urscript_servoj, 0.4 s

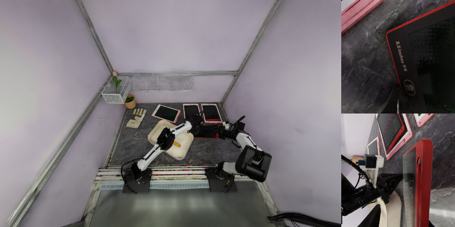R joints -27 77 43 -33 -52 18, 300 -310 130, 58 59 -57, -27 -52 -81, 45. L joints -54 152 138 -53 -1 -14, 360 -173 14, 22 -29 -93, -65 -76 9, 0. Camera -110 62 879, 63 -1 -78, -1 -100 0
servoj([-0.4777, 1.3470, 0.7498, -0.5692, -0.9088, 0.3210]) # right
rq_move(129) # right
servoj([-0.9396, 2.6603, 2.4132, -0.9309, -0.0258, -0.2382]) # left
rq_move(255) # left

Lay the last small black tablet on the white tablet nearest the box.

servoj([-0.4794, 1.3501, 0.7482, -0.5659, -0.8934, 0.3209]) # right
rq_move(132) # right
servoj([-0.9537, 2.7025, 2.4154, -0.9562, 0.0089, -0.2338]) # left
